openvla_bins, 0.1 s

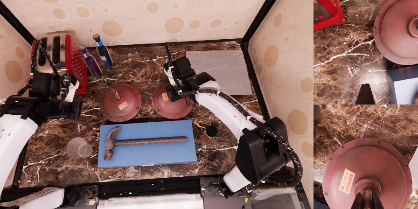R 75 -57 760, -19 1 98, 89 -42 17, 15. L -306 17 677, 6 3 100, 99 13 -7, 0. Camera 800, -2 -39 -92

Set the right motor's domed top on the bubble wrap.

127 123 123 128 128 128 0 128 128 128 128 128 128 0
